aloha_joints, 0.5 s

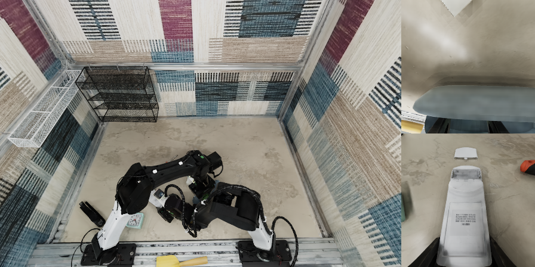R joints 70 115 44 37 12 8, 195 117 15, 47 68 -56, 82 -58 -1, 54. L joints -56 130 107 -68 14 -92, 214 -75 47, -22 -12 -97, 59 -80 -3, 42. Camera -114 -61 890, 64 0 -77, -2 -100 -1
[-0.970, 2.261, 1.865, -1.185, 0.236, -1.609, 0.46, 1.223, 2.005, 0.765, 0.646, 0.216, 0.134, 0.59]

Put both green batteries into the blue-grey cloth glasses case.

[-0.982, 2.274, 1.823, -1.105, 0.250, -1.622, 0.39, 1.223, 2.005, 0.765, 0.646, 0.216, 0.134, 0.39]
